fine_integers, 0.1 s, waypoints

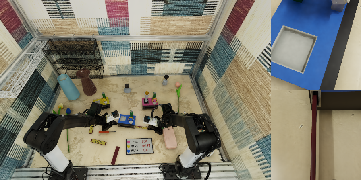R 251 -150 23, 8 68 -73, 99 -15 -3, 3. L 286 70 32, 14 -69 -71, -98 -20 0, 0. Camera -116 -60 887, 62 -1 -78, -3 -100 -1
25125,-14965,2332,-19295,-16286,-7372,329,28647,7004,3245,19558,-15968,8121,0

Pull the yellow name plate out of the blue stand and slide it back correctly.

25323,-14677,2289,-19378,-16322,-7357,208,28550,6961,3263,19463,-15984,8106,0
